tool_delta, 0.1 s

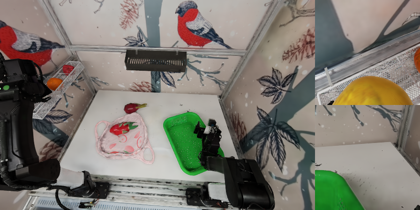R 304 674 398, 26 17 95, 97 -3 -25, 90. L -556 390 384, -74 53 42, 52 6 85, 63. Camera 814, 0 77 64, 100 0 0

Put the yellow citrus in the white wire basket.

R500500500 L520502528495503496459
